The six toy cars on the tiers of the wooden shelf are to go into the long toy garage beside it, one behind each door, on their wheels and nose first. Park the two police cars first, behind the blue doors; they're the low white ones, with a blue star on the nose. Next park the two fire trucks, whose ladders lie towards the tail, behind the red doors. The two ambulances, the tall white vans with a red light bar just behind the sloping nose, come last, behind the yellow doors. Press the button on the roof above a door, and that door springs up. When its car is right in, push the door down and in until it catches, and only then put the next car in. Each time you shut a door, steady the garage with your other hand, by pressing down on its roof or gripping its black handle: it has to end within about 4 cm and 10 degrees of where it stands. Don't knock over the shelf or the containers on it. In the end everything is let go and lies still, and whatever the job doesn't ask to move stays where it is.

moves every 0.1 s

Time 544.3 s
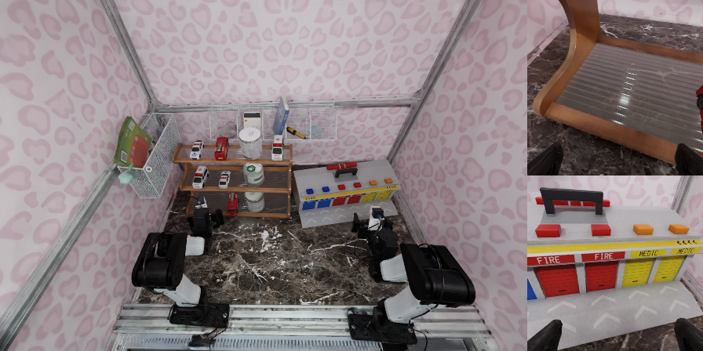C547 R596691371516518597599491486089 L426702388480549585597499523089

R495502501494500500460 L504499486497503501500
R490504502488499500460 L509497472493506501500
R486498503488498500460 L514483475496508501500
R487491504491499500460 L519469486500510501500
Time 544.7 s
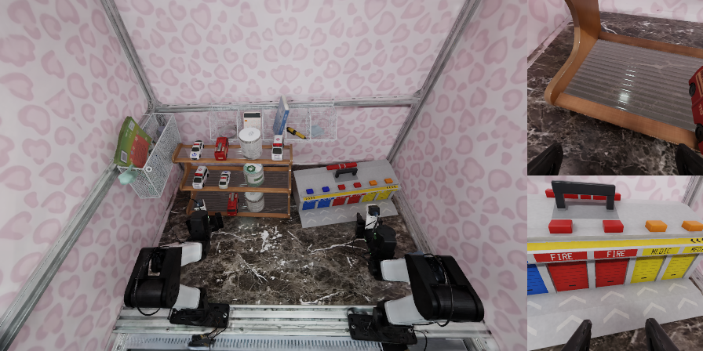C547 R593691371513525596599490490041 L426700383481551584598500522089

R489494502490500500460 L523465496502511502500
R493499500491500500478 L519476499501509502500
R492495501492500501500 L519469502503509502500
R490490502493500501500 L519464503504509501500
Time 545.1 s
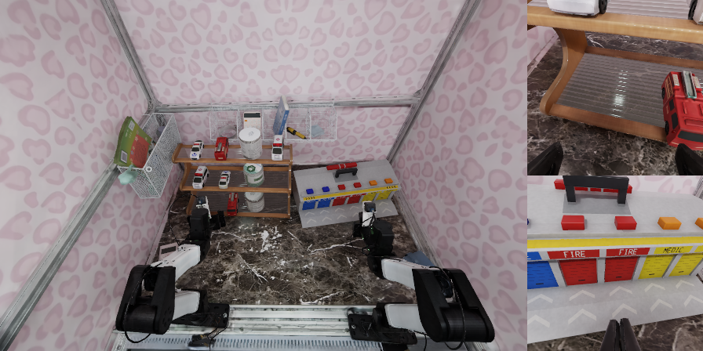C547 R589690371510533594599489493000 L431692381488549586599500513089

R486485503493499501500 L523455504505511501500
R490484503495500501500 L519461504505509501500
R491485502494500500500 L520463504505509501500
R488487501493500500500 L521465504504510502500
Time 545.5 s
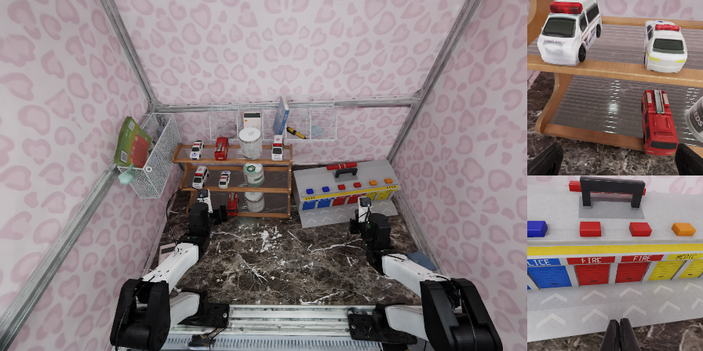C547 R584686372507540591599489497000 L437680383496544590600500505089

R484482502492498500500 L524457506505511502500
R489482502495499501500 L519460506506509501500
R489482501494500501500 L518462513508508500500
R486484500492499501500 L518466520509508500500
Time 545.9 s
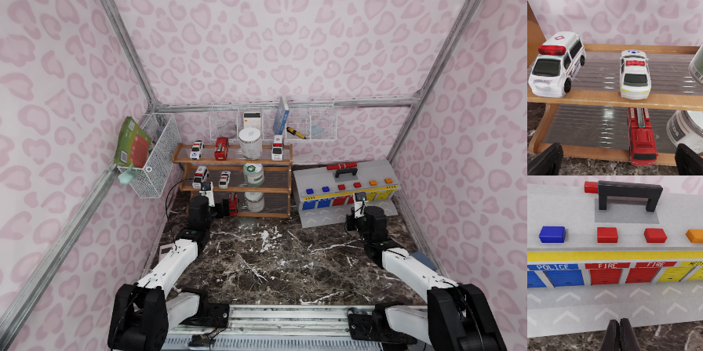C547 R579683373504547588599489502000 L442671386502540592600500497089

R480480501491498501500 L520463528511508500500
R486481502494499501500 L518465525512507500500
R481482504491498500500 L511471516510504499500
R475485506487496500500 L505478507508502499500
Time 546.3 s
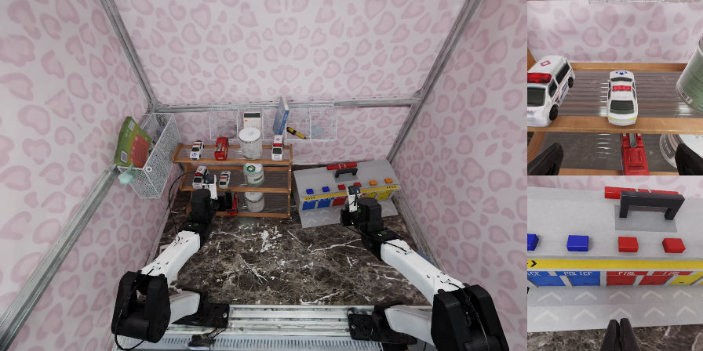C547 R572677375499553585599490507000 L445666391506536593600500493089

R474486508487496500500 L502481505507501499500
R472489510486495501500 L502482505506501499500
R471496510484494501500 L502483504506501499500
R468497511484493501500 L503484504505501499500
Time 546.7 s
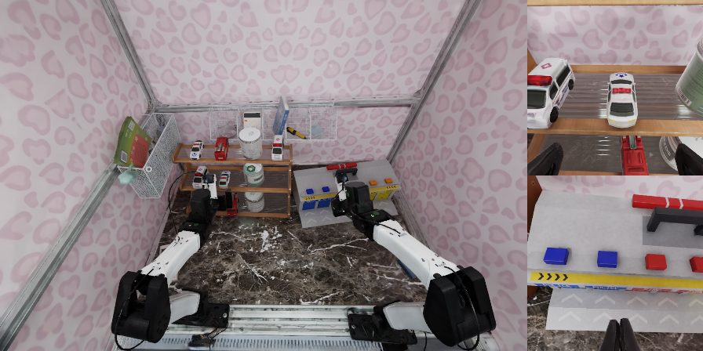C547 R564673380495562579599491514000 L445666391506535593600500493089

R466497514484492501500 L503484504505501499500
R465499516483492501500 L502484504505501500500
R472501513485494501500 L502485504505501500500
R471503514484494501500 L502488503504501500500
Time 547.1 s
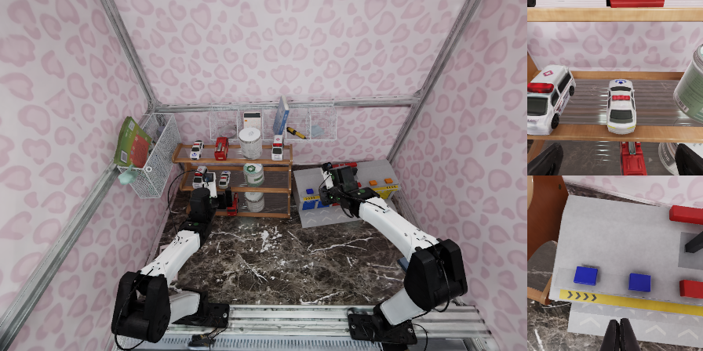C547 R552671388488573567597494523000 L446663392507532595600500493089

R470504513482493501500 L502493501
R477502510487495501500 L501497500
R477504511488495501500
R477507512488495500500
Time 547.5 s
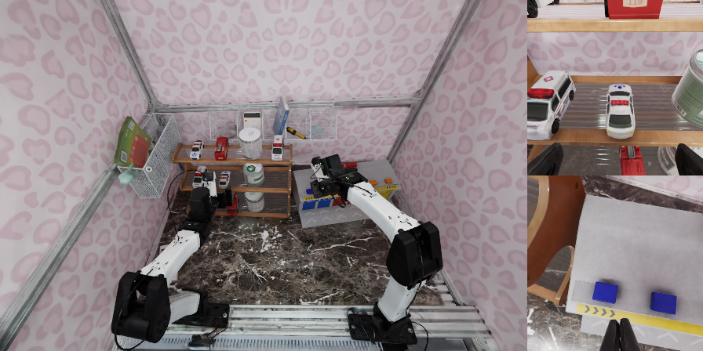C547 R545672394485580557596497529000 L446662392507531595600500493089

R480503514492496500500
R482510512495496501500
R486517507497497501500
R490520506498498501500
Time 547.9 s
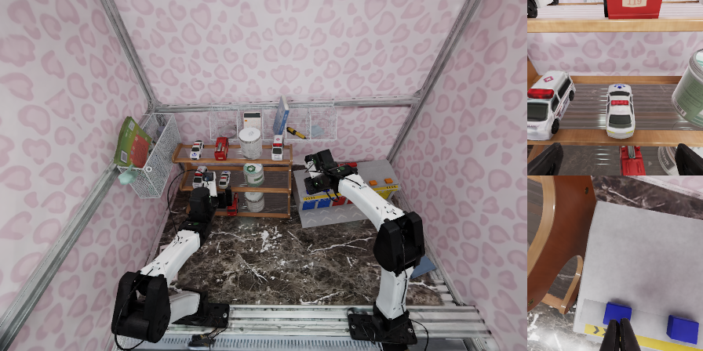C547 R541676399483583553595499532000 L446662392507531595600500492089

R493521504498498501500
R496519500498499501500
R498519497
R499518498498499500500
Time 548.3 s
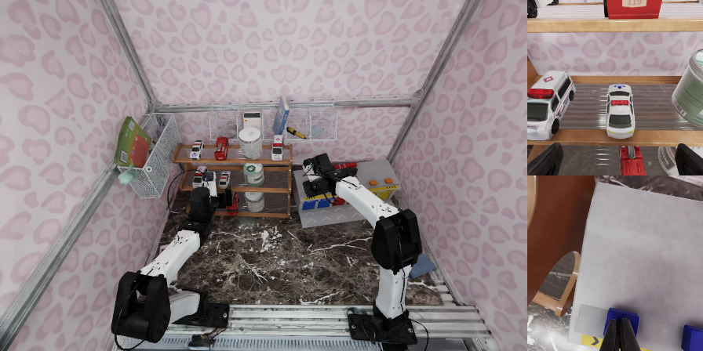C547 R540682398483585551595500532000 L446662392507531595600500492089

R498512499
R500509498498499499500
R502512496496500499500
R503514494495500498500
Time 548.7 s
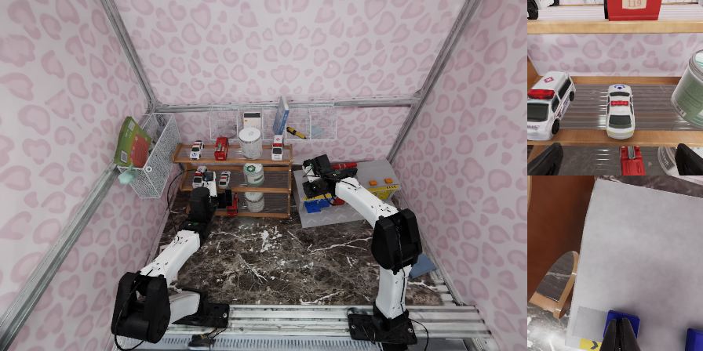C547 R540682399483584551595500532000 L446662392507530595600500492089

R505516492494500497500
R505518491493500497500
R505518491493500497500
R505517491493500497500
R504518491493500497500
R504518491493500497500
R504518491493500497500
R504518490493500497500
R504517491493500497500
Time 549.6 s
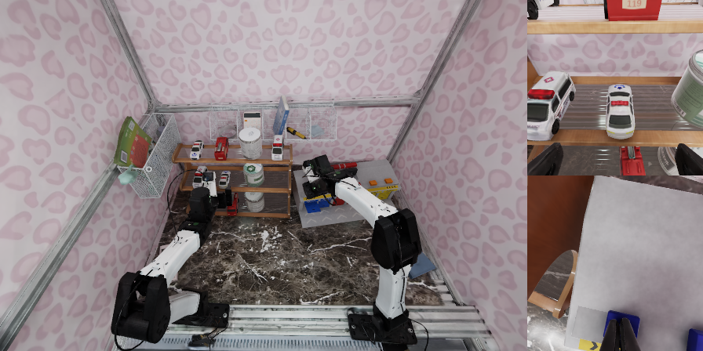C547 R540683398483585551595500532000 L446662392507530595600500492089

R503515491494500497500
R503514492494500498500
R502499493496500498500 L502505510501500500480
R502484493497500499500 L503510521501501500480
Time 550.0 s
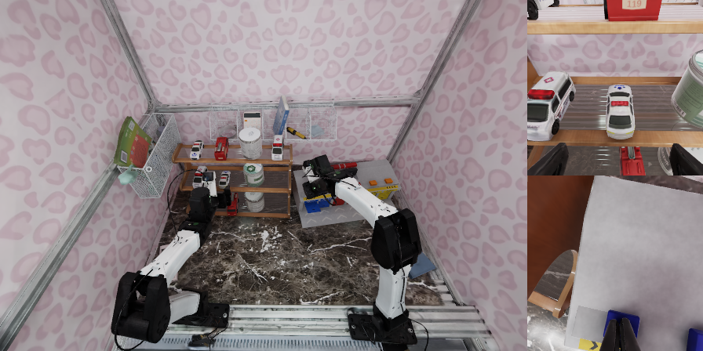C547 R540683398484585550595499532000 L446662393507530595600500492076

R502483494497500499500 L503510521501501500489
R501470498500500500500 L503513525502501500500
R500460500503500501500 L502511526504500499500
R498460504505500502500 L501507523505500499500
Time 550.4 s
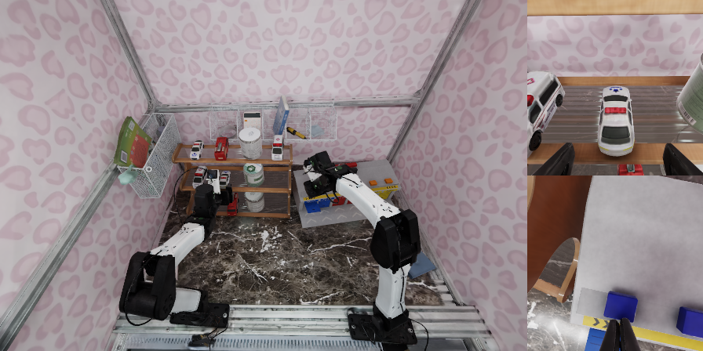C547 R541678395485588545595499532000 L448667400508531595600500491070

R498466506507501502500 L501512521504500500500
R498477505506501502500 L500513520504500500500
R498481505505501502500 L500514519503500500500
R498480507506500502500 L499515517
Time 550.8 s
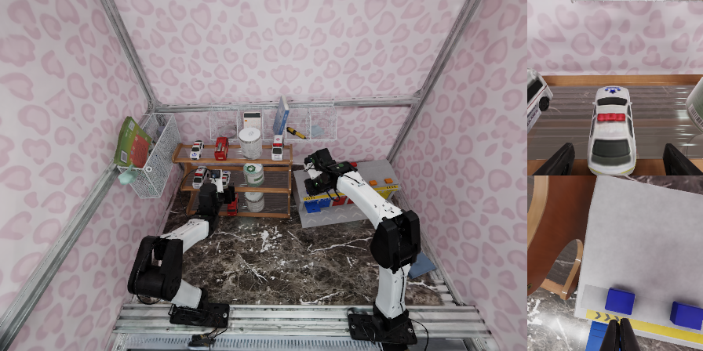C547 R541676395485588545595499532000 L449673405509531595600500490070

R497479508507500502500 L498507511503499500490
R497480508507500502500 L498501508503499500490
R498484507506501502500 L497499506503499500494
R498487505505501502500 L497501505
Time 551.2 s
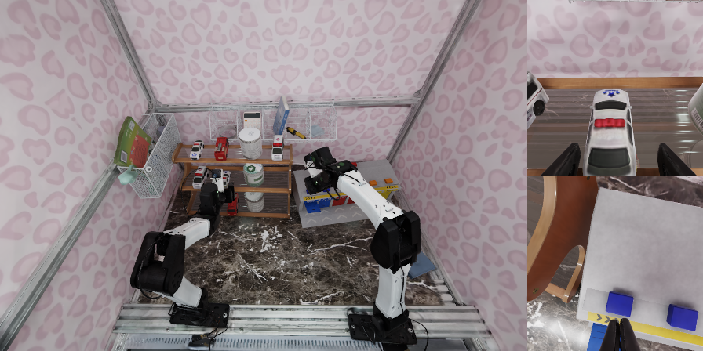C547 R541674396485587547595499532000 L449673406509529595600500490061

R499489504504500501500 L496503504
R499490502503500501500 L497505503
R499491501 L497505502500499500489
R500494500 L497503501500499500489
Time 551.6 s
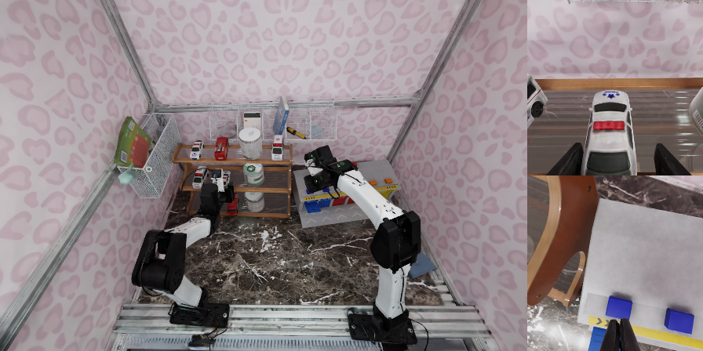C547 R541673397484586549595499532000 L450673407509528595600500490056

R500496499 L497502501500499500493
R500497499 L497502500
L497503500
L498502499
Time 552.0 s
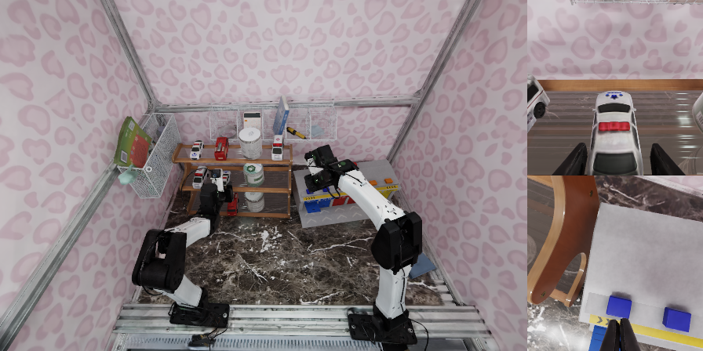C547 R541671397484585550595499532000 L449673407509528596600500491050

L499502499499500500460
L500502499499500500460
L500503499499500500462
L500502499499500500462
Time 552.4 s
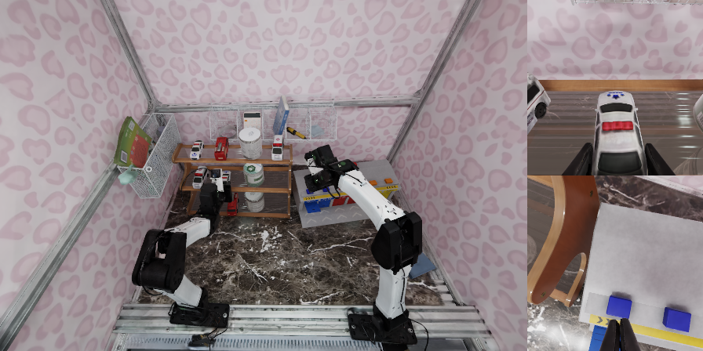C547 R541671397484585550595499532000 L449673407509528596600500491039

L500502499499500500462
R507501501500506506540 L500497490497500500490
R514500503500513511540 L499491480495500501490
R517500503500516514534 L497495466493499501490
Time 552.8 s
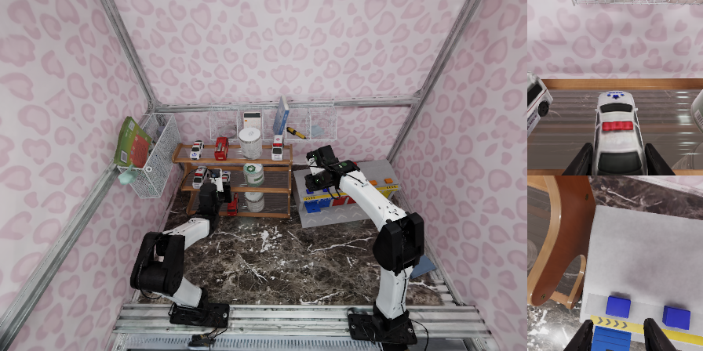C547 R542671397483584552596503526041 L448671405509529595600500491039

R518500504500516514509 L496502456493499501490
R515502505499515514505 L495512451493499501490
R509504503499511512500 L496515463494498501490
R509505503499510512500 L495509464496497500490
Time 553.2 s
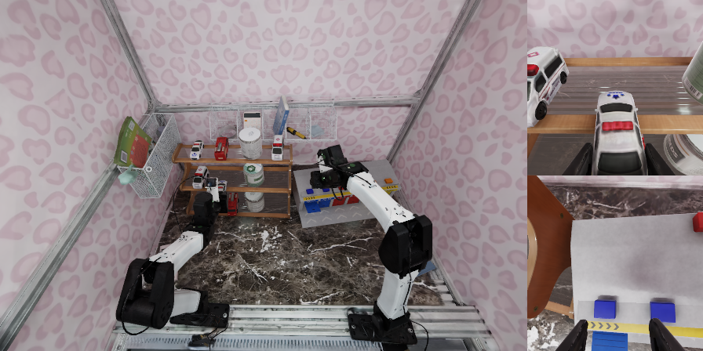C547 R547669399482581555598513512047 L446672393507533594600501492039

R510505502499511512500 L494503462498495499490
R513503503499513513500 L490506453498494499490
R510502503499510511500 L492507464497495499490
R511502503500512513500 L500504466500494499490
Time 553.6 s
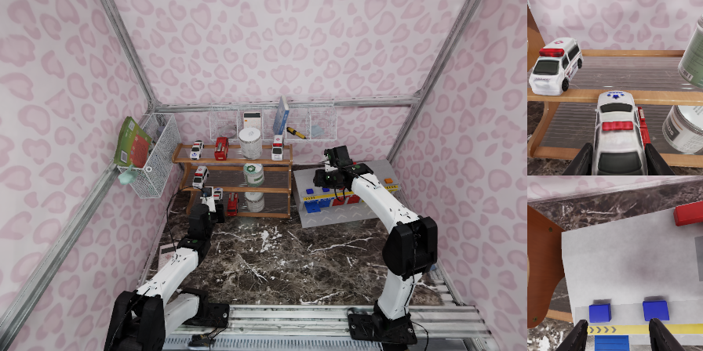C547 R551669400481579558597523501047 L443671381503532595600501497039

R514503503500514515500 L509500465503493498490
R513505502499512513500 L510500467503494498490
R514502505499513514500 L514502475504493498490
R513502506500514515500 L520507484503491497490
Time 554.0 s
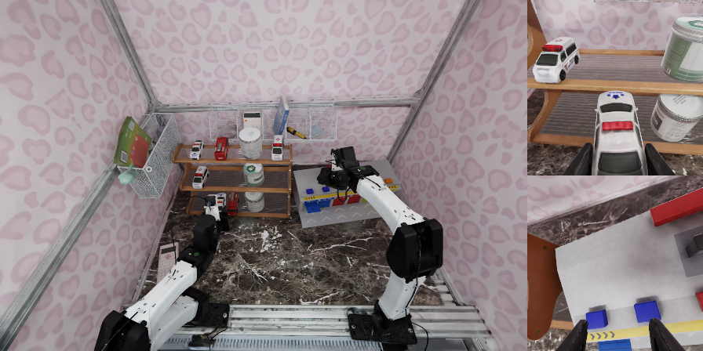C547 R555669401480577561593534488047 L450671372502529596600500498039

R512504503499513514500 L524514487502492498490
R513504503499513514500 L525511487503492497490
R513502504500513514500 L523506488505490496490
R514502504500514514500 L528505486505491495490
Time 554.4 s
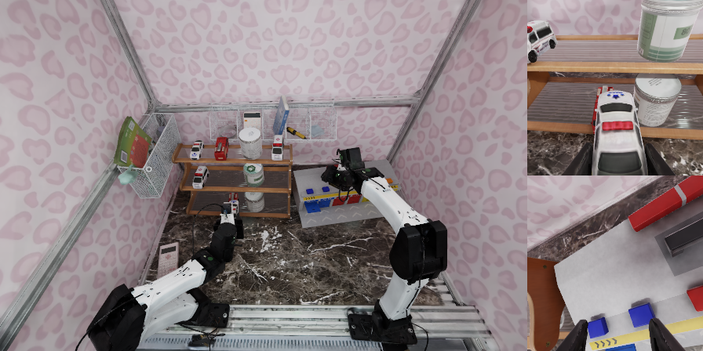C547 R558668402479575563587544477047 L460676368502530595600502498039

R510503502500510511500 L516502490505492495490
R510503503500510511500 L516499491505491494490
R511503503500510512500 L521496491506491493490
R513504503500512513500 L533500489505493494490
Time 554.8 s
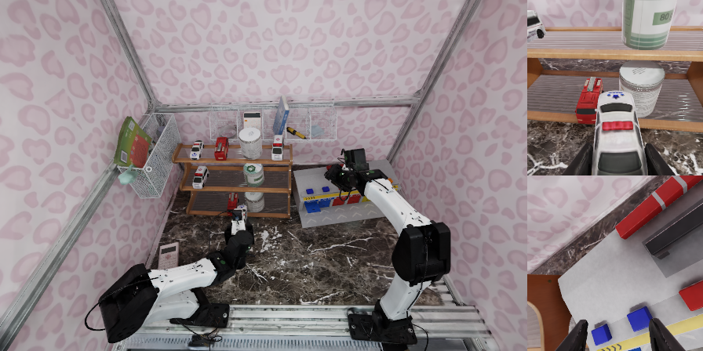C547 R562668403480572567578553467047 L471681364499530596600503500039

R512504502500510511500 L527495492505494494490
R511503502500510511500 L524495492505493494490
R511503503500510511500 L525499490504493495490
R513503503500512512500 L532506486503494497490
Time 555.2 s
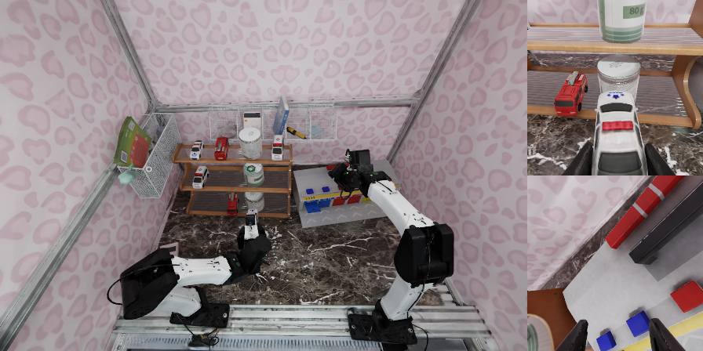C547 R566667403480569569568560459047 L482684360499528596600501501039

R512504502499510510500 L524506488502494498490
R512504502499510511500 L521507488502494499490
R512504503500511512500 L523508487502493500490
R514504503500512513500 L530511484501494501490
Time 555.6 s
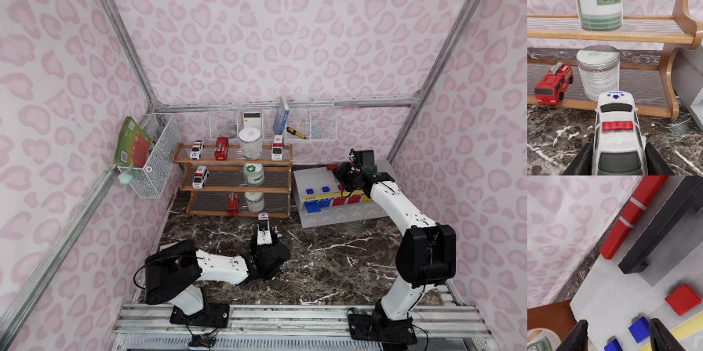C547 R569667404482568572557566452047 L493687357497528596600500503039

R512504502500510510500 L521509486501495502490
R512503503500510510500 L518508487502495502490
R513503502500511511500 L520508487503495503490
R515504502500513513500 L530510485503496503490
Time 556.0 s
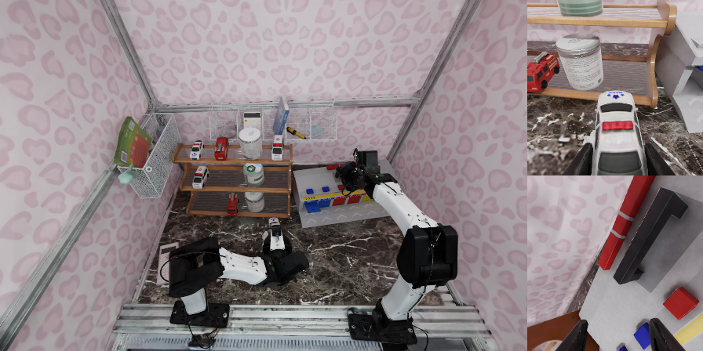C547 R572666405483566574547571447047 L501691354496529596600500504039

R513505501500510510500 L521507487503497503490
R513504502500510510500 L519505491503496503490
R513504503500511511500 L521505494504495504490
R515504503500513512500 L532506495504496504490
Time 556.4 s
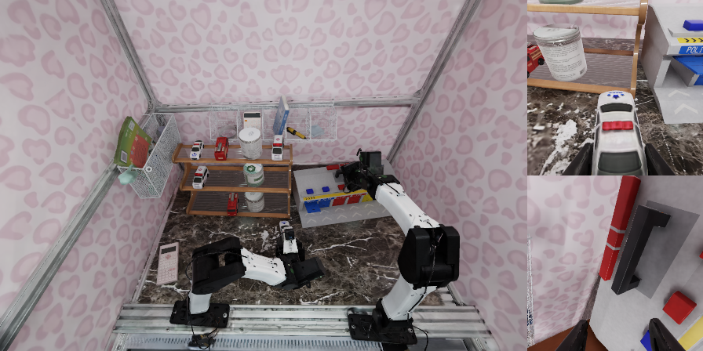C547 R576666406485563576532576443047 L515695352495530595600499506039

R513505502499510510500 L522506493503497505490
R513505502499511511500 L519505497503497506490
R515504502500512511500 L522504503504496506490
R517504503500514512500 L530505506504496506490
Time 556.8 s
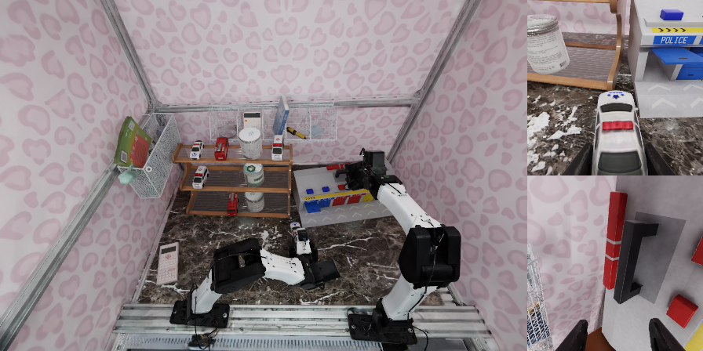C547 R579666407487562577517578440047 L526698352493530595600498508039

R514506502500510509500 L530508510504497506490
R510506500499507506500 L527508512503497507490
R507507499499504503500 L526507514503497507490
R506508499 L523506519502498506490
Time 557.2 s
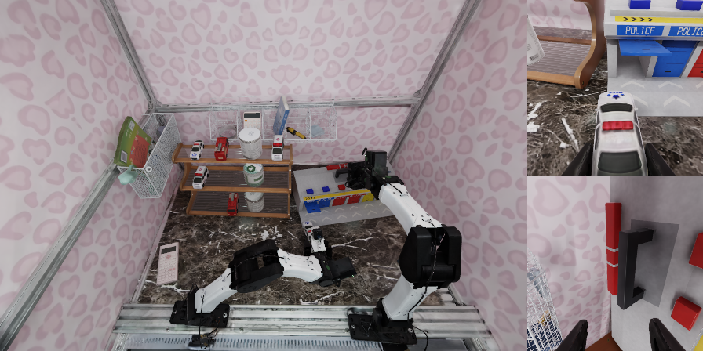C547 R581665408488561578508579440047 L539702355493530595600497509039

R506508499 L515506521502498507490
R506508499 L509505521501499507490
R505507499 L509504517501500506490
R503504499 L506504513501500505490
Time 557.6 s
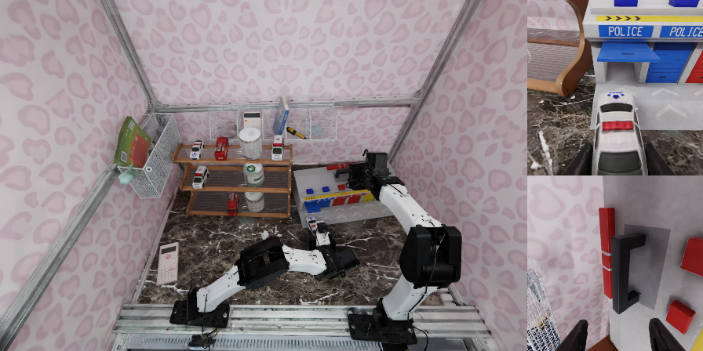C547 R582667407489562578507579439047 L543704362490530595599499510039

L503504511501500505490
L501504510500500504490
L500504510500500504490
L500504510500499504490
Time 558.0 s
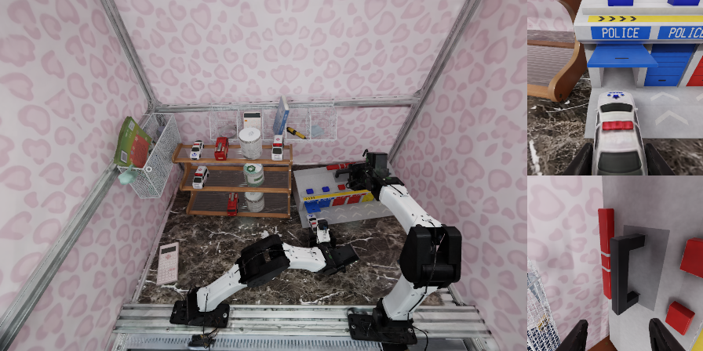C547 R582667407489562578507579439047 L544704365490530595599499510039

L500504509501499504490
L500505508500499504490
L499505506500500504490
L499503504500500503490
